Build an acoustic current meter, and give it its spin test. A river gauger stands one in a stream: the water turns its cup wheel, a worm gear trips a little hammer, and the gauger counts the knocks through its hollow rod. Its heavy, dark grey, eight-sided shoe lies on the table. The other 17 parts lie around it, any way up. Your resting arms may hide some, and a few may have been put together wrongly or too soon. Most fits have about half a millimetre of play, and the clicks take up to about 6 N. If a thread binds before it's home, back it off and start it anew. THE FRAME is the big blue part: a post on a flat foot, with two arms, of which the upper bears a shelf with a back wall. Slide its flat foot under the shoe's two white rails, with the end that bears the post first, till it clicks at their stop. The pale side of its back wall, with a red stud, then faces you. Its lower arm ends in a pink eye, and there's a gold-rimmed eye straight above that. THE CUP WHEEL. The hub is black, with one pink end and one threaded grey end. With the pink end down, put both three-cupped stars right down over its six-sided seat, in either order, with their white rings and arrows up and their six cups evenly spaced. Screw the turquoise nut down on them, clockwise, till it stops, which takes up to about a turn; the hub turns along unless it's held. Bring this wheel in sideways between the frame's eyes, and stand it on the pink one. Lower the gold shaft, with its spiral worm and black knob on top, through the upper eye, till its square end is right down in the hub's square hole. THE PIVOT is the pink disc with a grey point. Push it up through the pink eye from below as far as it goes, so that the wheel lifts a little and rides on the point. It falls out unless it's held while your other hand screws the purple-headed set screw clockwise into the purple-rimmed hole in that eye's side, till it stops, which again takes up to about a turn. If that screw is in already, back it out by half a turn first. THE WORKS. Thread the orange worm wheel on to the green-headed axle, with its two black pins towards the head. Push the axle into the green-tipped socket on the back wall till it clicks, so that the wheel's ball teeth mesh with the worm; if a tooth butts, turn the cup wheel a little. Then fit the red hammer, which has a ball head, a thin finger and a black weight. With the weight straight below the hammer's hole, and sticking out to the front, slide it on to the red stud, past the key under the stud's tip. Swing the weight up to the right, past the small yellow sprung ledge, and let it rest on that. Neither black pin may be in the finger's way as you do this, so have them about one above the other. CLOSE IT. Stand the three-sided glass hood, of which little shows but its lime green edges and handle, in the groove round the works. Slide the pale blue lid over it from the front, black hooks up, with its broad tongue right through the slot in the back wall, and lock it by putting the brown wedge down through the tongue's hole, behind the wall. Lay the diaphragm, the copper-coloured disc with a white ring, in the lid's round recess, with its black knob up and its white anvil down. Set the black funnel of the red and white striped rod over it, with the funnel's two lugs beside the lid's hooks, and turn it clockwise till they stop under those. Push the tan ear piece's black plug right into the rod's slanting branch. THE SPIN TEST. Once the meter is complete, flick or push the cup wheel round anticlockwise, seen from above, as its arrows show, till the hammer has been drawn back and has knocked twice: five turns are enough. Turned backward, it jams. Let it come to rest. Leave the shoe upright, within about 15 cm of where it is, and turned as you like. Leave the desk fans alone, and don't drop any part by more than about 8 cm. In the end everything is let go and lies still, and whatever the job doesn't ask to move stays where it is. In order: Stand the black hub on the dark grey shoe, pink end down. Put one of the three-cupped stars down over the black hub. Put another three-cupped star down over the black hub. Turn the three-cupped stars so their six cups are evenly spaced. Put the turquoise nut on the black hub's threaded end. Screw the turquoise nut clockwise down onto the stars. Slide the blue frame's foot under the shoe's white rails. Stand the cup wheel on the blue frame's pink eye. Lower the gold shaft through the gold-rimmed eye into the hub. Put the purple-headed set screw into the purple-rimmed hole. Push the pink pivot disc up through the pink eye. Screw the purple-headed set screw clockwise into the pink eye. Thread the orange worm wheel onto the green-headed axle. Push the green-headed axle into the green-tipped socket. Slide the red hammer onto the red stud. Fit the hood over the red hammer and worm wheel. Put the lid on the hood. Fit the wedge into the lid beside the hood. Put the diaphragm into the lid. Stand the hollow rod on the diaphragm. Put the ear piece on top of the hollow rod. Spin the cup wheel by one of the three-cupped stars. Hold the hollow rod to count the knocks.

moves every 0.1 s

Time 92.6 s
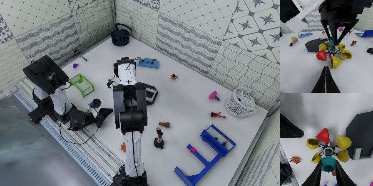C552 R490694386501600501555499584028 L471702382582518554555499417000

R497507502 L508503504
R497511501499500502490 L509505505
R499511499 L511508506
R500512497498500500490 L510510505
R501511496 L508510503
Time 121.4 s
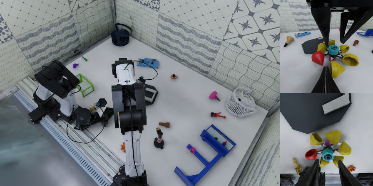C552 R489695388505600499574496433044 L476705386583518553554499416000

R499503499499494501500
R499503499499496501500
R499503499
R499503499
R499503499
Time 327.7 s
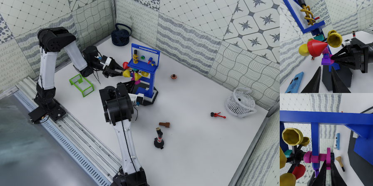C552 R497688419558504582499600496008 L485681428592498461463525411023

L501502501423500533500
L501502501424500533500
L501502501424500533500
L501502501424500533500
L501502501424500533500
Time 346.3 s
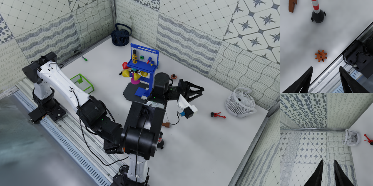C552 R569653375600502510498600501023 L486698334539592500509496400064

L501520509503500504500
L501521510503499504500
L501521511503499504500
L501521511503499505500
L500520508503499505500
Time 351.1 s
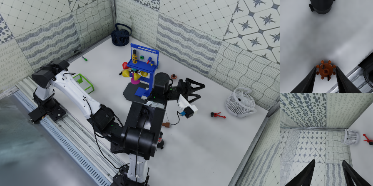C552 R569653376599503513497600498063 L489713339535594504510501401046

R474491504500477504505 L501469500498500497490
R469488501502474504500 L505456500493501490490
R468490501501473505500 L510444499488501482490
R468495503500472505500 L510435502484501476490
R467498503499471505500 L512434501482501473490
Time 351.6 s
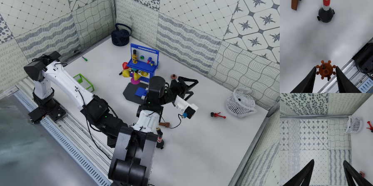C552 R559646375591506542494600500067 L488703342543590499510494401046

R469499502499472505500 L512436500482501472490
R470499501499472505500 L513438499481501472490
R470498501499472505500 L513437499481502471490
R468498501499472506500 L512435500481502470490
R468497501499473506500 L513432504484503469490
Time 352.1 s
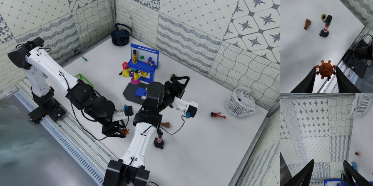C552 R549640375572508569490599499067 L488688346565575485506476403046

R468497502499473505500 L513431508487503469490
R474500502499479504500 L513440506490503473490
R475499502500480504500 L512441510493503474490
R475496501501480504500 L511441513495503474490
R477492499502481504500 L509442516496503475490
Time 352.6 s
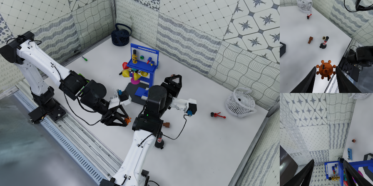C552 R541639376552512584486599494067 L492674352580557481498470405046

R475488498503480504500 L508438519497503473490
R473485499504479504500 L507435519497504472490
R474483499504480503500 L505439517497504473490
R474480499505480503500 L505437517498504473490
R473479498505479503500 L504436517498504472490
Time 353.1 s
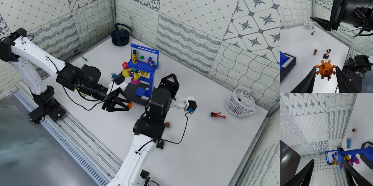C552 R534637375532514594483598492067 L495660362591538481492472404046

R474479498505481502500 L502438517498504473490
R473478497505480502500 L501436518498504472490
R471478497505479502500 L500433518498505471490
R474479496505480502500 L499435516499505472490
R473479496505480502500 L497434516499505471490
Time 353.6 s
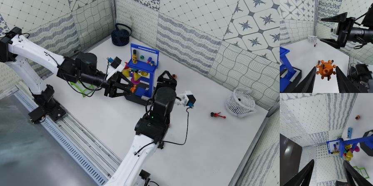C552 R528633376511513599482598489067 L498647372597518481486475404046

R472480496505479503500 L496433516500505471490
R473481497505480503500 L495434516500505471490
R473481497504479503500 L494433517500505471490
R472480496504478503500 L494431518501505470490
R475481495504481502500 L493436514501505472490
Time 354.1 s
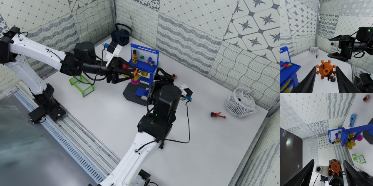C552 R520629376488511599480597487067 L501633383598497481481479404046

R472479494505479502500 L494444511501504476490
R469478493505476502500 L495452508500503480490
R468476494505475502500 L494459503500503483490
R468475494506475501500 L492464500500503486490
R472477493506479500500 L491467496500504488490
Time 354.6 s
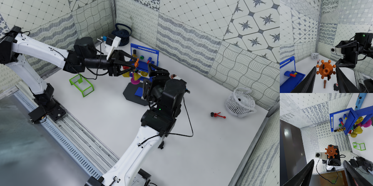C552 R511624376462507592480597484067 L502628387597487481479481404046

R476480497506484500500 L491469495500503488490
R480482500506489499500 L491470496500503489490
R483484502505492499500 L492470496500502489490
R485485503505493499500 L492473497499502490490
R489485501505495499500 L493478498499502492490
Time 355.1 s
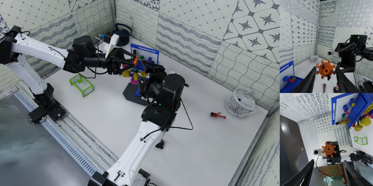C552 R506622377452506587480597483067 L501623386596481479476483404046

R491488502505497499500 L494485499499501495490
R493489503505499498500 L495490499500501497490
R493490505504500498500 L497495500
R496490504504501498500
R498489502504501498500 L501503500
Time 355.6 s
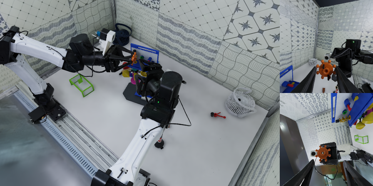C552 R504622379449506586480596482067 L500619386595476478474484405046

R500489500504501498500 L501504501
R499489499505501498500 L501504501
R499490499504501498500 L501503501
R499490499504501498500 L501503501
R499491499504501498500 L501503501
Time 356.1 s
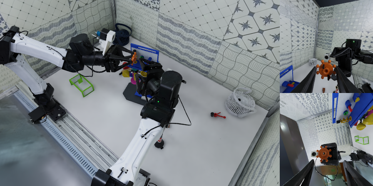C552 R504621379450505587481597483067 L500619386595476478474484405046

R498491498504500499500 L501503500
R499493498503500499500 L501503500
R499495498 L501503500
R499498499 L501503500
L501502500
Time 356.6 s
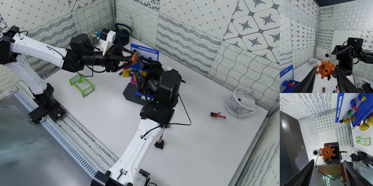C552 R504619379450503587482597486067 L500620386595477478474484405046

hold
hold
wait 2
R499500502501501500500
R498499505501503500500
R499499505502503500500
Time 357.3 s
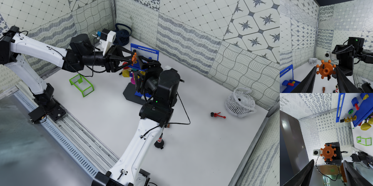C552 R503619380451502587482598487067 L500620386595477478474484405046

R499499506502503500500
R499499506502503499500
R498501505
R500503504
R502503503
